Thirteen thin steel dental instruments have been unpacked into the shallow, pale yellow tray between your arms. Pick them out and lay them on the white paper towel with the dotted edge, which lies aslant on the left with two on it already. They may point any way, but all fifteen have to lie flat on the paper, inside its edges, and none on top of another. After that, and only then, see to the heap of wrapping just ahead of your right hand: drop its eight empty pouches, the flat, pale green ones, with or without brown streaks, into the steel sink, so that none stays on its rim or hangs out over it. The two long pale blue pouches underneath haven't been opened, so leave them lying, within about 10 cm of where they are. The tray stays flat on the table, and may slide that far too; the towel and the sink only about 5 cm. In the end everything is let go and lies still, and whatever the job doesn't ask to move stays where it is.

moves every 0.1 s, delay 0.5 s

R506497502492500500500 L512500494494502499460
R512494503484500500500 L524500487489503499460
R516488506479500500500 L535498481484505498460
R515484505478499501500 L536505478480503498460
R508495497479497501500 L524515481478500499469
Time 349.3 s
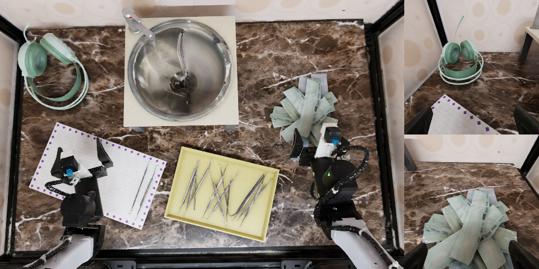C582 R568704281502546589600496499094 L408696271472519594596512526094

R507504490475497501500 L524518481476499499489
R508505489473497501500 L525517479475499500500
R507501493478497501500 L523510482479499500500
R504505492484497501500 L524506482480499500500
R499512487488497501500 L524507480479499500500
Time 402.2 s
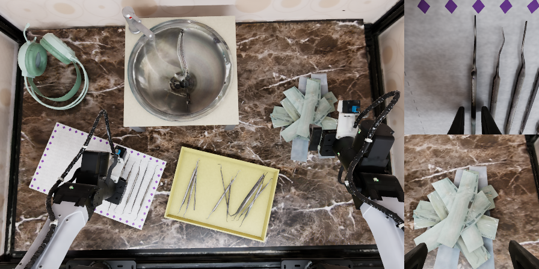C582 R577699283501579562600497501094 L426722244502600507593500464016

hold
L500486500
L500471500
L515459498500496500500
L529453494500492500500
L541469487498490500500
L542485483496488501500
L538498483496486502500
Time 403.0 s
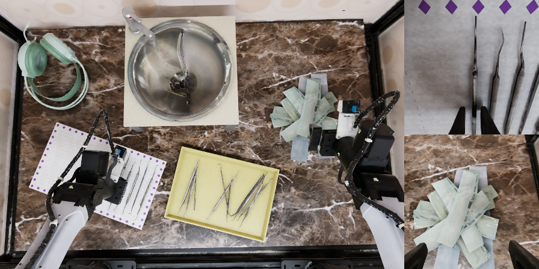C582 R577699283501579562600497501094 L427720245502600506593500464016

L537500487497485502500
L538500492498484502500
L539500494499484502500
L539500495500484502500
L538501494500485503500
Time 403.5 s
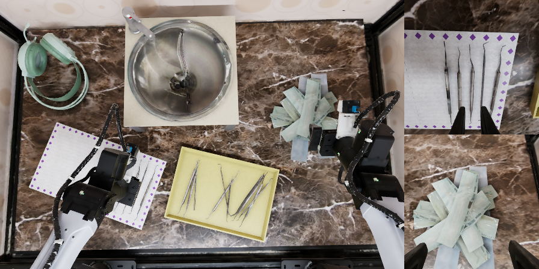C582 R577699283501579562600497501094 L443708243504600508595499468016

L538501494500485503500
L538501495500485503500
L537500495500485503500
L536500495500485503500
L536501494500486503500
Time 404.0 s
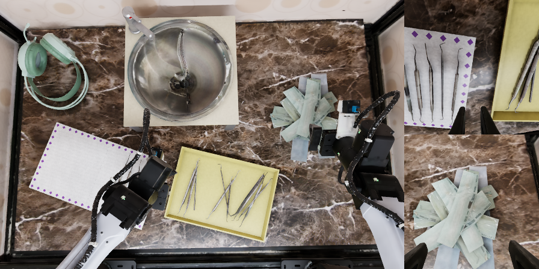C582 R577699283501579562600497501094 L461708240503600507598498480016

L536501493500486503500
L536502492500487504500
L535502493500487504500
L531502493500487504500
L525502493500488504500
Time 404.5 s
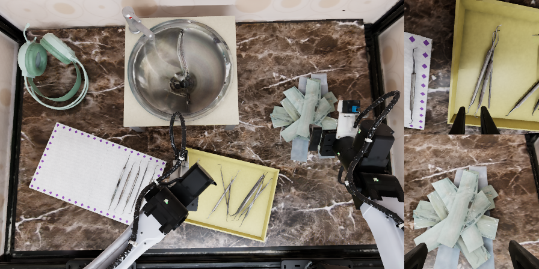C582 R577699283501579562600497501094 L480708239503600508600497492016

L518502494500490505500
L508502495500492505500
L505502495500494505500
L503502495500494505500
L505502496500495505500
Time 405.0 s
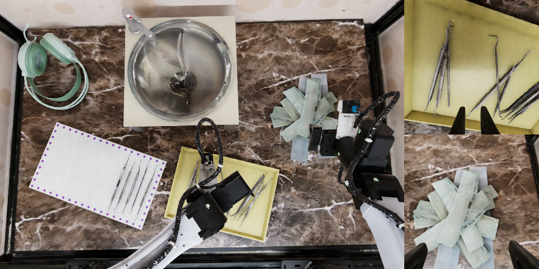C582 R577699283501579562600497501094 L498708237503600508600496503016

L504503496500496505500
L502503496500497505500
L501503495500497505500
L502503495500497505500
L502503495500497505500
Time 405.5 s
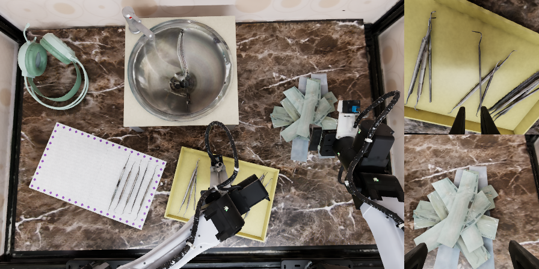C582 R577699283501579562600497501094 L505708236503600508599496510016

L499503496500498505500
L495503497500498505500
L493503497500499505500
L493503497501499504500
L493503497501499504500
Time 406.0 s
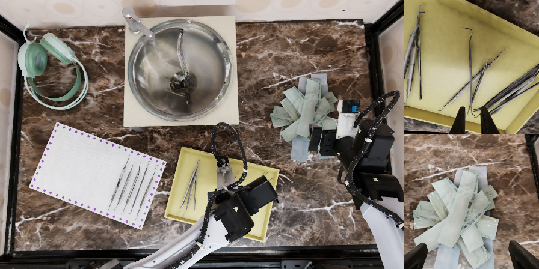C582 R577699283501579562600497501094 L509708235502600507599497513016

L493503497501499504500
L494503497500499504500
L494503497500500503500
L495503498
L497503499
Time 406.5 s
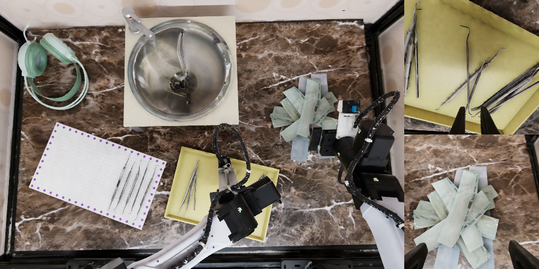C582 R577699283501579562600497501094 L509708235501600507599498514016

L498502499
L499501499
L499501499
hold
hold
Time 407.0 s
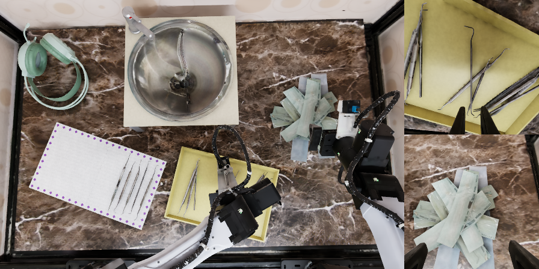C582 R577699283501579562600497501094 L508709235499600508599500514016

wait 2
L498506509
L496513518
L495518526
L495519529
L497515526
L501512517
L504512510501502498500
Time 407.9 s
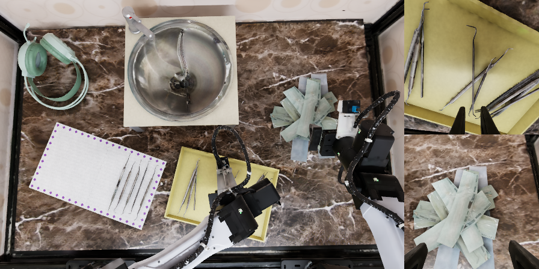C582 R577699283501579562600497501094 L507710235498600508599501514016

L505512506
L504513505
L503511505
L503510505
L503510505
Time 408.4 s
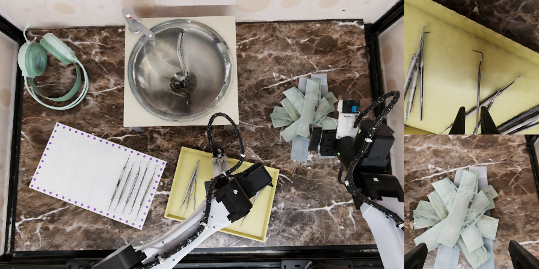C582 R577699283501579562600497501094 L505716242497600507599502515016

L503511505
L503508505
L503505505
L503502505
L502501505
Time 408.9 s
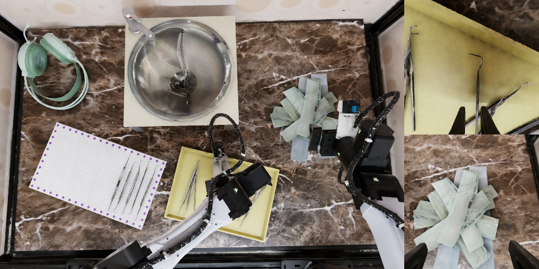C582 R577699283501579562600497501094 L505720242496600507599503515016

L502501504
L502501503
L501501502
hold
hold
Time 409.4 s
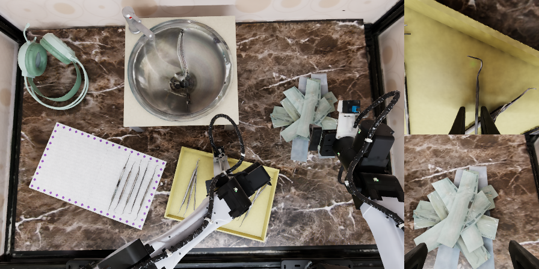C582 R577699283501579562600497501094 L505722243497600507599502514016

hold
hold
hold
hold
L500500500500500500484
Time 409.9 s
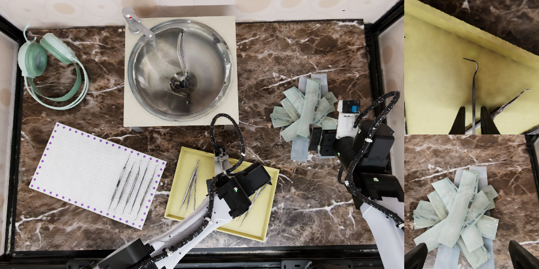C582 R577699283501579562600497501094 L506722243498600508599501513016

L500500500500500500484
L500500500
hold
hold
hold
hold
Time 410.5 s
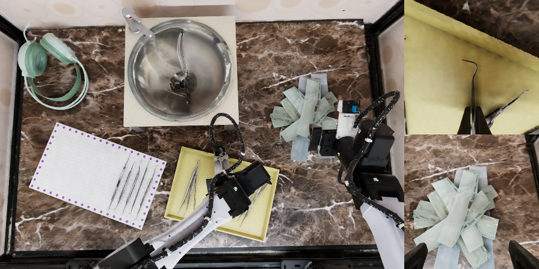C582 R577699283501579562600497501094 L506722244498600508599501513003

hold
L499487499
L499473499
L485461501500503500498
L473449504501506498498
L461454505501508497498
L455465504501509497498
L457480502501510498498
L460490501501511498498
L463491504502512497498
L466488506503512495498
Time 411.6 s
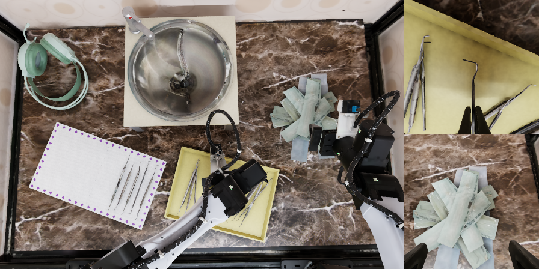C582 R577699283501579562600497501094 L499714245497600507599503511003

L467486508504512494498
L466487507504512495498
L467488506504512495498
L467489504504512496498
L466490503505513496498
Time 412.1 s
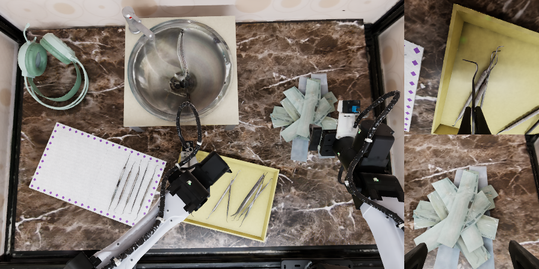C582 R577699283501579562600497501094 L478713245494600504600505502003

L466490502505513496498
L465490505505513496498
L465491508504513496498
L466492509504513496498
L465493509504513497498
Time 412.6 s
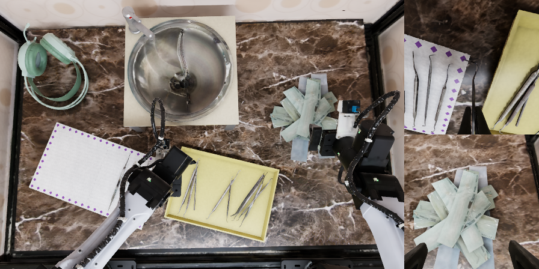C582 R577699283501579562600497501094 L460713246496600504600504492003

L464493508505514497498
L464492509505514497498
L466497511505514497498
L472501513505514497498
L477504513505513498498
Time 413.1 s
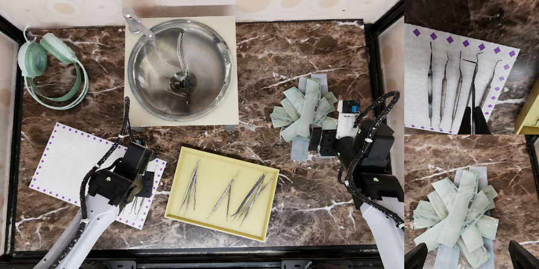C582 R577699283501579562600497501094 L443713246498600503598502482003

L483505512505512498498
L490503511504509498498
L497506509503507499498
L501508508503505499498
L502509507503503499498
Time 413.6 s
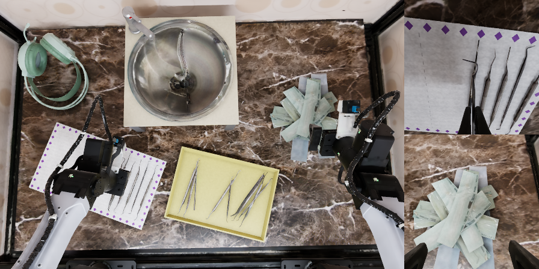C582 R577699283501579562600497501094 L427715249500600503596501472003

L501508507503502499498
L501506508504501498498
L501506509504501498498
L501507508504501498498
L501506508504501499498
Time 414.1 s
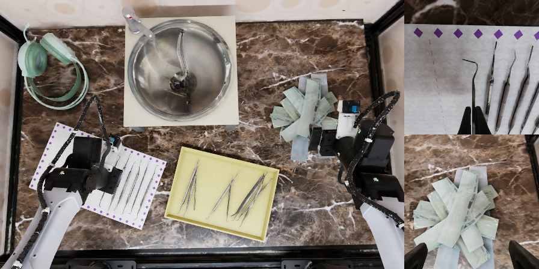C582 R577699283501579562600497501094 L423719250501600503594501465003

L502502507504501499498
L502500507503501499498
L502500506
L502500505
L502499505
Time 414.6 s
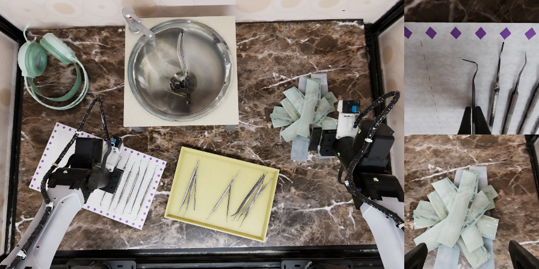C582 R577699283501579562600497501094 L423722250501600504594500465003

L502499504
L501499503
L501499502
hold
hold
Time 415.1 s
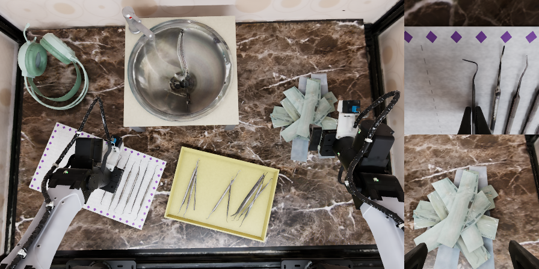C582 R577699283501579562600497501094 L423723251501600505593501464003

hold
L500499501500500500514
L500499501500500500511
L500499501500500500508
hold
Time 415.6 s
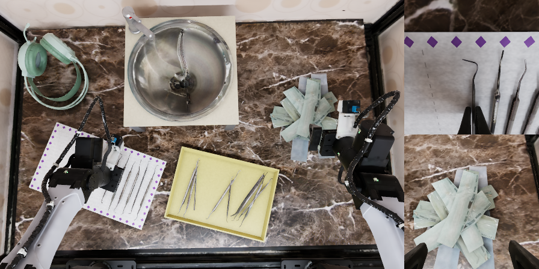C582 R577699283501579562600497501094 L423723252502600506593500464003

hold
hold
hold
hold
L500485500
L500472501
